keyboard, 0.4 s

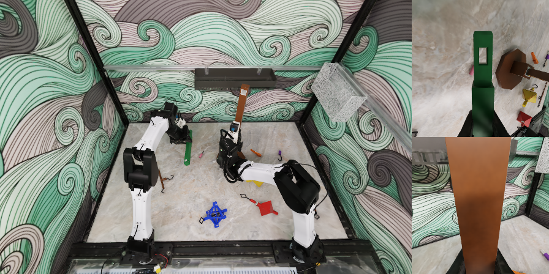R 147 646 597, 39 -1 92, 92 1 -39, 28. L -83 732 601, 50 85 16, 86 -51 4, 20. Camera 876, 0 76 65, 100 -1 0

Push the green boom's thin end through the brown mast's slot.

R> f5 w1 x28 L> x20
